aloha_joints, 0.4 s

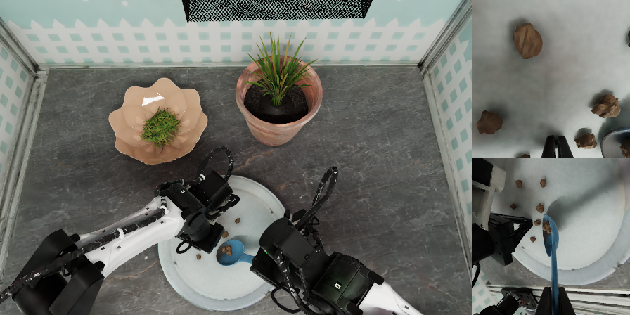R joints 49 66 50 -43 -7 81, 170 -74 143, 23 46 -86, -43 -75 -51, 4. L joints -43 112 72 -49 8 -13, 239 49 20, -7 -11 -99, -50 -86 13, 0. Camera 58 -34 916, 40 1 -91, 0 -100 -1
[-0.757, 1.948, 1.259, -0.853, 0.137, -0.221, 0.00, 0.861, 1.149, 0.871, -0.758, -0.115, 1.409, 0.05]

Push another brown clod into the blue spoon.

[-0.746, 1.950, 1.256, -0.842, 0.138, -0.212, 0.00, 0.862, 1.139, 0.816, -0.713, -0.114, 1.413, 0.00]
